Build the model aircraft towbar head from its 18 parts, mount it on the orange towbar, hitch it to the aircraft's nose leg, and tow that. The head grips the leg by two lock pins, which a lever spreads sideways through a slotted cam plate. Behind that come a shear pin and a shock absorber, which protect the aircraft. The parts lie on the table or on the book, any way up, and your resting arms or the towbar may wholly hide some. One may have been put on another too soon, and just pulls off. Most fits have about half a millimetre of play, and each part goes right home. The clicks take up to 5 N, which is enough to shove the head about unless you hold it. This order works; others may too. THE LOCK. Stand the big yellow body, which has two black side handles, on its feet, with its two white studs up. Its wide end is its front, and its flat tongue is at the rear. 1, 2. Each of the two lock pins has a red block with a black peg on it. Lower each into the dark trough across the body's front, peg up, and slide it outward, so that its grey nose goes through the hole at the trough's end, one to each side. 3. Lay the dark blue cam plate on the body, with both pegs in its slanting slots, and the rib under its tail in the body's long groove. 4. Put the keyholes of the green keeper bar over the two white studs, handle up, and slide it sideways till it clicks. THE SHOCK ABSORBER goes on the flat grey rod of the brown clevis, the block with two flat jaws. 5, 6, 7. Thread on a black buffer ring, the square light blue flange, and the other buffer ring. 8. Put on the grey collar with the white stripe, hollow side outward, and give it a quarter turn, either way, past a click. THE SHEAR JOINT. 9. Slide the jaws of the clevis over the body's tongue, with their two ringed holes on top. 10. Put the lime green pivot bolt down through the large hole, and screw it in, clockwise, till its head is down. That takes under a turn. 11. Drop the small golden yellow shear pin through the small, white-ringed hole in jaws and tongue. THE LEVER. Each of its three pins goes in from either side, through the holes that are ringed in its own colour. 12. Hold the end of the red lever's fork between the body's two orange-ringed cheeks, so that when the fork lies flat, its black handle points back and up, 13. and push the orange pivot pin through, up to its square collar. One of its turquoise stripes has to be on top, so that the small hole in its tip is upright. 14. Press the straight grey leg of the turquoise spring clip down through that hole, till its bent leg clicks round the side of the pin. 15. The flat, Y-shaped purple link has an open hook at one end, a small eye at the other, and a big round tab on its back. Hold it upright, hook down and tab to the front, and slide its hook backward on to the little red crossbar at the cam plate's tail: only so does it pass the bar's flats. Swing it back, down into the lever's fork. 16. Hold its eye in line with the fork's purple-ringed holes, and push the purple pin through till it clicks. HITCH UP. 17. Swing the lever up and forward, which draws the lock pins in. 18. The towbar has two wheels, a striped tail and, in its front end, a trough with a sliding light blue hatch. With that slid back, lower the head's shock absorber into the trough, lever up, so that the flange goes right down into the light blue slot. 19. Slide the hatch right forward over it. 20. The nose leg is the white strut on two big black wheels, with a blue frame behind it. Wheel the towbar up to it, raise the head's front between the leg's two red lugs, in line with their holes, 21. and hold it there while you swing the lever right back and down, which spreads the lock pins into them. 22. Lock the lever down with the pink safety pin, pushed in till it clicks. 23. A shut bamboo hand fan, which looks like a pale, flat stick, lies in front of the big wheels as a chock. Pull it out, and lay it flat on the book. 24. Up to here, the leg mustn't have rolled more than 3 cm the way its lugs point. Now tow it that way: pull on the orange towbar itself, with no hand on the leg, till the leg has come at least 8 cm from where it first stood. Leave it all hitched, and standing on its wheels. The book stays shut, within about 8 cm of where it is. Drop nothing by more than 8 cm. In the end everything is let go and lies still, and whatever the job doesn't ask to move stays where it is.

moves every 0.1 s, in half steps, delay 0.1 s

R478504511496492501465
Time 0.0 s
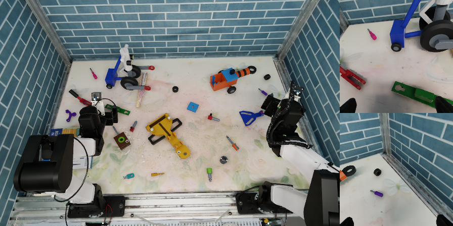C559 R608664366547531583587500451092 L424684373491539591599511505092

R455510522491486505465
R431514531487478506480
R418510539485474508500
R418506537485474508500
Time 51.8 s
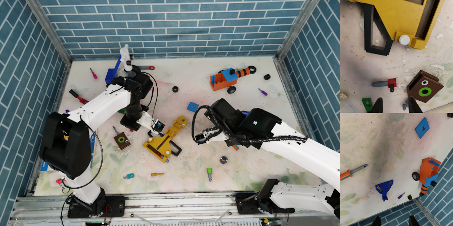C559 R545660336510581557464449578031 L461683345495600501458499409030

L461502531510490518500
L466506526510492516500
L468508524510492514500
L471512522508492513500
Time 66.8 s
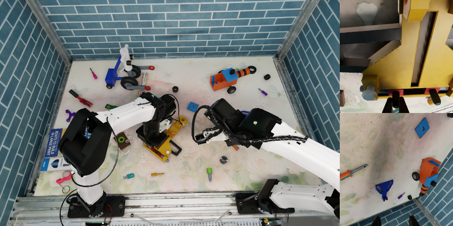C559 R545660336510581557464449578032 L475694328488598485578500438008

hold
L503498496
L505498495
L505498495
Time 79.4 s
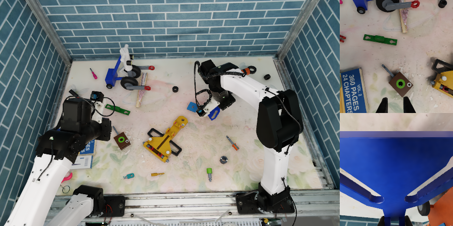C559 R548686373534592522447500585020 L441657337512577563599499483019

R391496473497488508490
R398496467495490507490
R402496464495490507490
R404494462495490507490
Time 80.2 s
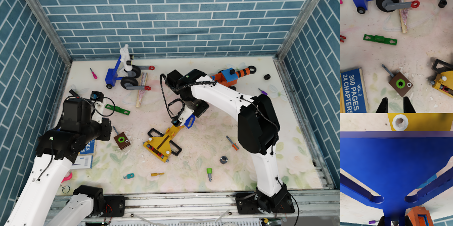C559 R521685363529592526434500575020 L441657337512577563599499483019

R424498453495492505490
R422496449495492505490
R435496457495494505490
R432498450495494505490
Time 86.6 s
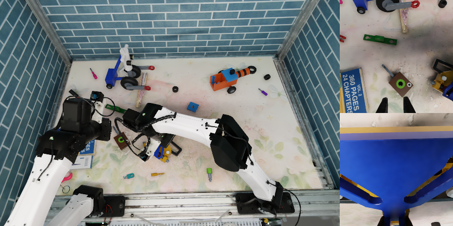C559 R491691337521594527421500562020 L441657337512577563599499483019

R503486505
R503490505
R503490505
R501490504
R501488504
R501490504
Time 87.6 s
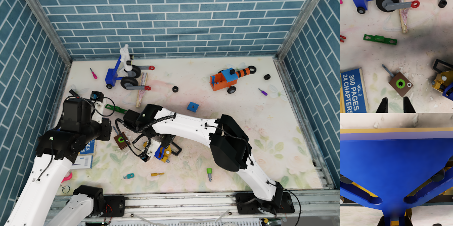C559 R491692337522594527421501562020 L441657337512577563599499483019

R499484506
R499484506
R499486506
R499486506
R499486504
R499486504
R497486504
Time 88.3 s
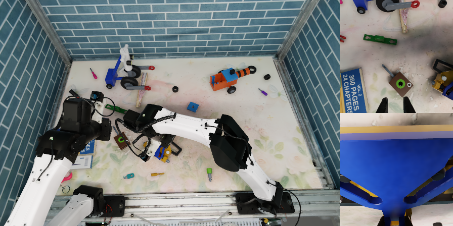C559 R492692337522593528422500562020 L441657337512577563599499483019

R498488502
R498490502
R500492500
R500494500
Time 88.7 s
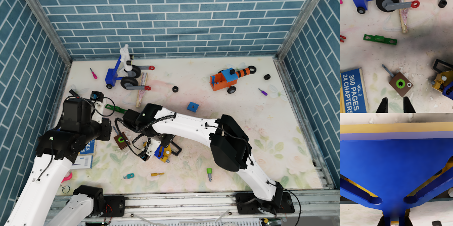C559 R491691338522593528422500562020 L441657337512577563599499483019

R500494500
R500494500
R500494500
hold
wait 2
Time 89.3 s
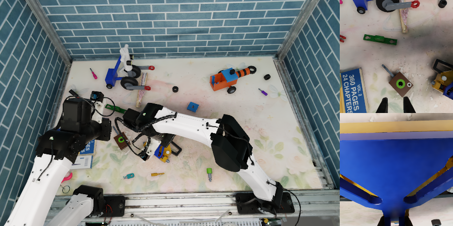C559 R491691338521593529422499562020 L441657337512577563599499483019

hold
hold
hold
R500500502
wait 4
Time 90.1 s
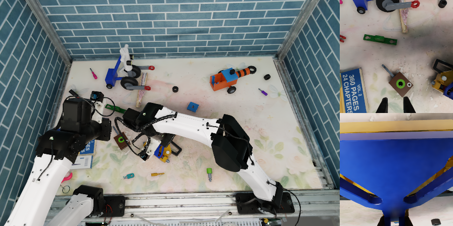C559 R491690338521593529422498562020 L441657337512577563599499483019

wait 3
R500506500
R500510500
R500512500
R500516500
R498518500
R498522500
R500522500
R500522500
R502520498
R502520498
R502520498
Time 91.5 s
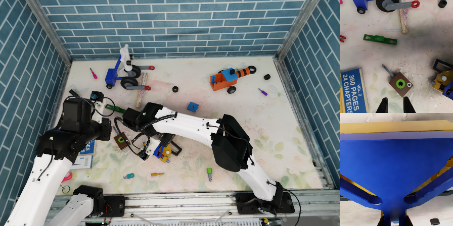C559 R491690338520593529422498562020 L441657337512577563599499483019

R502520498
R502518498
R500514498
R500512500
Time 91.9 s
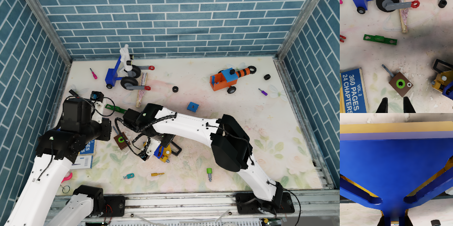C559 R491691338521593529422498562020 L441657337512577563599499483019

R500512498
R502512498
R504500501499502496490
R506488503
R503488505
R502488502
R502488500
R502490500
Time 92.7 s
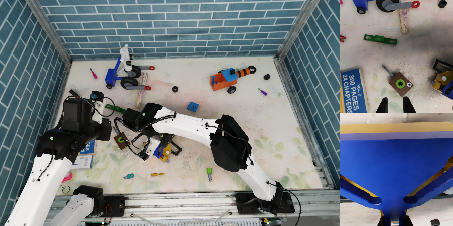C559 R491691338521593529422499562020 L441657337512577563599499483019

R502490502
R502494502
hold
R504500501
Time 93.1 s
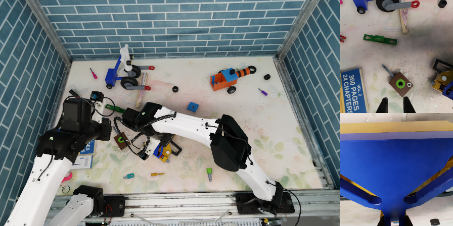C559 R491690338522593529422499562020 L441657337512577563599499483019

R502502500
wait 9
R502500502
R504500501
R504500501
R504500501
R504500501
R504500501
R504500501
R504500501
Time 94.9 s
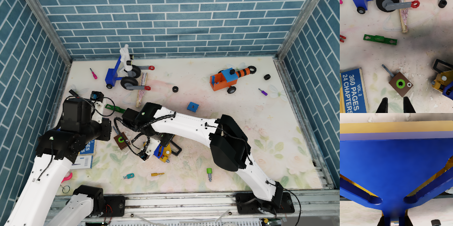C559 R491691338523593528422501562020 L441657337512577563599499483019

hold
R499496504
R497492504
R497492504
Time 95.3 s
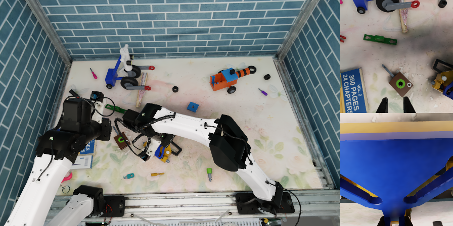C559 R492692338523593528422501562020 L441657337512577563599499483019

R498492502
R498492502
R498492502
R498492502
R498492502
R498494502
R498494502
R498494502
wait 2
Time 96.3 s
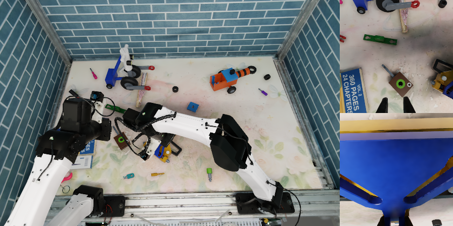C559 R491691338522593528422500563020 L441657337512577563599499483019

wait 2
R500500500
R498498498
R495498495500498500490
R495500495
R495504495
R497508494
R497512494
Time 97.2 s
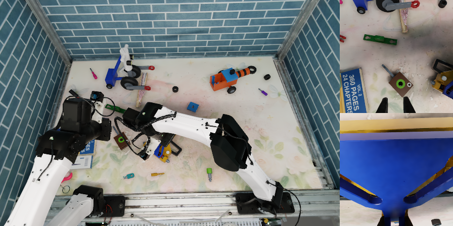C559 R491691338522593529422499563020 L441657337512577563599499483019

R497514494
R499518494
R501518494
R503516492
R503514492
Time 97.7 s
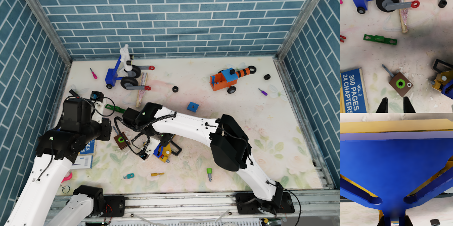C559 R490691339521593529422498563020 L441657337512577563599499483019

R503514490
R503514490
R503514492
R505512495
R505512495
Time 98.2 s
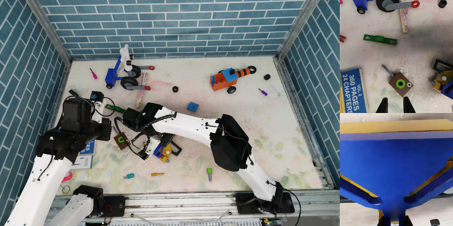C559 R490691339521593529422498563020 L441657337512577563599499483019

R506512497
R506512497
R507500495
R507486493
R507484493
R505480493
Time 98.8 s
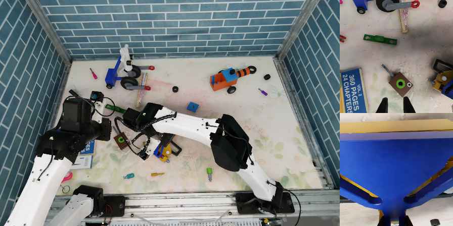C559 R491691338522593529422499563020 L441657337512577563599499483019

R501480496
R494480499
R494488499
R492492501
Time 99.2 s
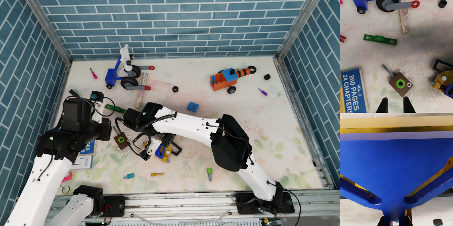C559 R492690338523593528422501563020 L441657337512577563599499483019

R492496501
R492498501
R492498501
R492500501
R492500499
R492502501
R492502499
R492502499
R494502499
R494500499
R494500499
R494500499
R496500499
R496500499
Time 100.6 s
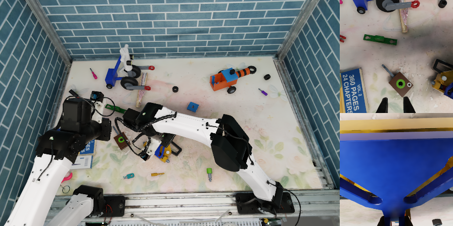C559 R492690338523593528422500562020 L441657337512577563599499483019

hold
hold
hold
hold
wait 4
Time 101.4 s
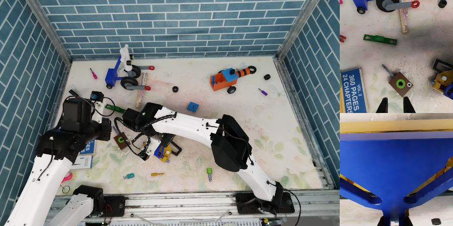C559 R491690338522593529422499562020 L441657337512577563599499483019

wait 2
R502504500
R502506500
R502508500
R502510500
R504514499
R506516497
R506520497
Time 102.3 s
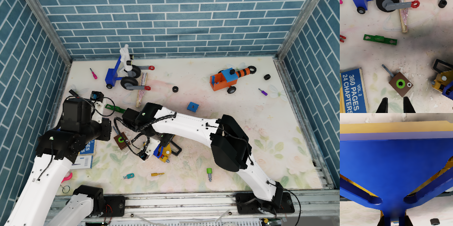C559 R490691338521593529422498562020 L441657337512577563599499483019

R508522499
R508524503
R508524503
R510522503
R510522501
R510522501
R510522501
R512522502
R510522501
R510522499
R508522499
R509506495
R507488493
R507488493
R506488497
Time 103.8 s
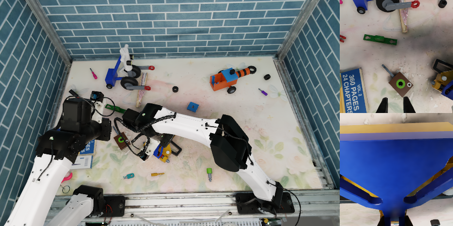C559 R490691338521593529422498562020 L441657337512577563599499483019

R506490497
R506490497
R506492497
R506492497
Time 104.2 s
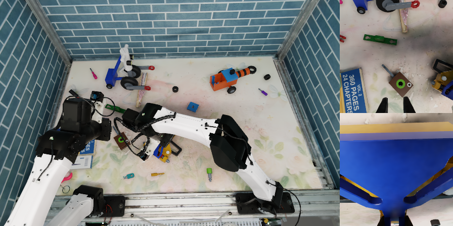C559 R491691338522593529422499562020 L441657337512577563599499483019

R505494497
R502496498
R502500500
hold
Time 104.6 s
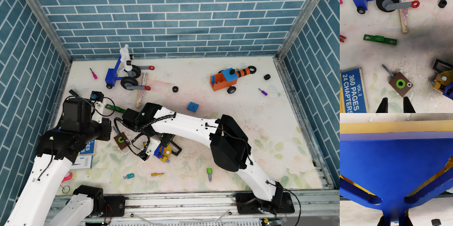C559 R491690338522593528422500562020 L441657337512577563599499483019

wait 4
R502504498
R503504496
R502504498
hold
R496496499
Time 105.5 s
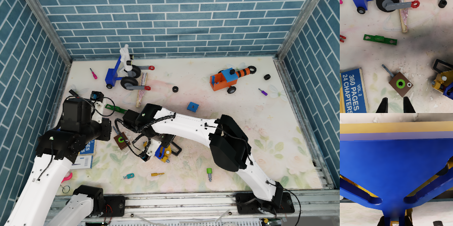C559 R492692337523593528422501562020 L441657337512577563599499483019

R498494500
R498494500
R498494500
R498494500
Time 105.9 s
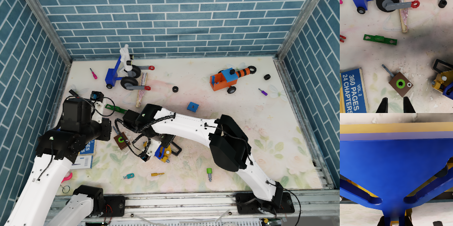C559 R492692337523593528422501562020 L441657337512577563599499483019

R498492500
R498492500
R498492500
R498492500
R498492500
R498494500
R498496500
